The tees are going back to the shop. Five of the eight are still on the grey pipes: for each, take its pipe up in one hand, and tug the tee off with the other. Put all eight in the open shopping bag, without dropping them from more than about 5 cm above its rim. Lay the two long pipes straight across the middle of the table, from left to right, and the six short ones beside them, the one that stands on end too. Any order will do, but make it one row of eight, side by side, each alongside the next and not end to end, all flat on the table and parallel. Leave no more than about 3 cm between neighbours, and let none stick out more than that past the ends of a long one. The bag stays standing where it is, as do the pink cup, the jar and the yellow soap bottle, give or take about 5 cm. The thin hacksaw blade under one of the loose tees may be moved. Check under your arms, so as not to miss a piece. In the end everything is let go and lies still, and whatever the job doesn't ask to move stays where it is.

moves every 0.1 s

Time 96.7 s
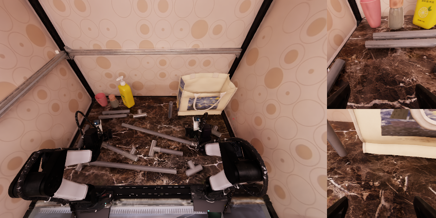C550 R550684366485550585599501516095 L395681357476545586597514519095

R507500500496498494494 L501500505495506504491
R514499501492496488494 L501500510490511507491
R519497502489493483491 L502499515487516510487
R523491504489491481494 L502498517486519511491
R522494501487488481491 L504503514484522512487
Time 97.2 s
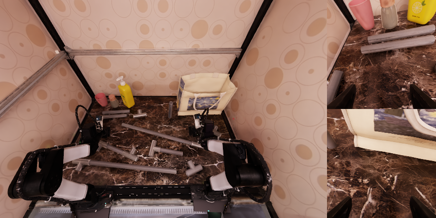C550 R556683367491560580597488520083 L395679363484551584597523505077

R521500496484487481493 L506507512482523512491
R520502494482485482490 L506511510481524511486
R520502493481484483493 L507511509481525511491
R520502494481483484492 L506511509482526510486
R520506492480482486495 L507510509483527509491
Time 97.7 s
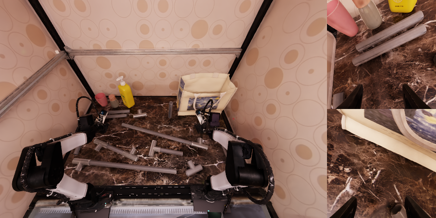C550 R566681369495574567589472537069 L395679370498565576590534474055

R519509490478481487500 L507510509483527508486
R519509489478480489500 L507510508484528507490
R519506490479479490500 L507509507485528506490
R518505489479479492500 L508509506485529505495
R518505488479478494500 L508509505486529504500
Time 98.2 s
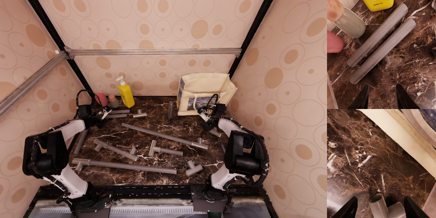C550 R575681370497586551576469557068 L396679377511575565576536446040

R518504488479477496500 L509508505486530503500
R518504487479477498500 L509508504487530502500
R517504486479476500500 L509507503487530500500
R508504484483481501500 L509508502488531499500
R499504483487487503500 L509508501488531497500
